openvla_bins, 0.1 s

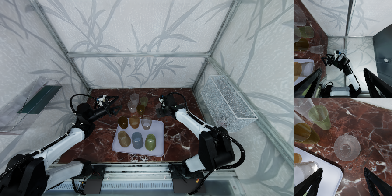R 125 101 788, -16 13 98, 95 -26 19, 94. L -178 29 636, 80 -46 38, -1 -64 -77, 95. Camera 799, 0 -64 -77

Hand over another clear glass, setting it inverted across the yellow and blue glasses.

129 127 130 129 129 129 255 128 128 128 128 128 128 254
